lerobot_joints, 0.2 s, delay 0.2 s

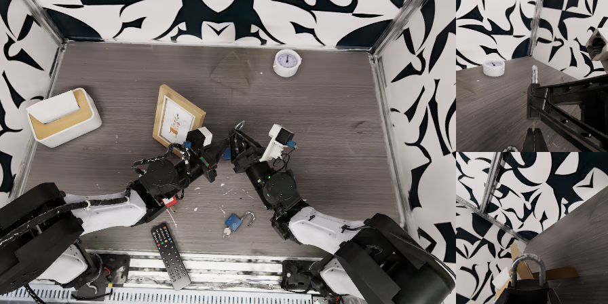R joints 39 89 20 69 9 54, 324 -70 179, 86 51 0, 30 -50 -81, 31. L joints -47 101 34 66 0 -10, 308 -41 162, 66 -75 -6, -73 -66 17, 2. Camera 66 -47 777, 34 0 -94, 3 -100 1
{"right_j1.pos": 39.3, "right_j2.pos": 89.2, "right_j3.pos": 19.8, "right_j4.pos": 69.1, "right_j5.pos": 9.5, "right_j6.pos": 53.9, "right_grip.pos": 33, "left_j1.pos": -47.4, "left_j2.pos": 101.1, "left_j3.pos": 33.7, "left_j4.pos": 66.1, "left_j5.pos": 0.0, "left_j6.pos": -9.8, "left_grip.pos": 2}

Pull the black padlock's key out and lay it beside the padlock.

{"right_j1.pos": 39.0, "right_j2.pos": 88.8, "right_j3.pos": 19.8, "right_j4.pos": 69.4, "right_j5.pos": 11.2, "right_j6.pos": 54.0, "right_grip.pos": 0, "left_j1.pos": -48.9, "left_j2.pos": 99.8, "left_j3.pos": 30.2, "left_j4.pos": 66.4, "left_j5.pos": -3.1, "left_j6.pos": -11.6, "left_grip.pos": 0}
